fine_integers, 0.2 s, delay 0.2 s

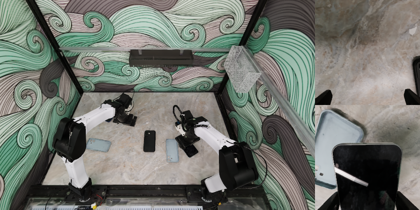R 246 -220 83, 9 4 -99, 49 -87 1, 71. L 380 136 100, 28 -7 -96, -22 -97 1, 92. Camera -137 -51 883, 65 0 -76, 0 -100 0
24621,-21994,8349,-30260,-7874,-1564,7078,38031,13620,10049,30488,-3437,4436,9249

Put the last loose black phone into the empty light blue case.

23711,-19552,8924,-31076,-4405,-2116,5574,41784,17733,11874,29735,-4805,4944,9280
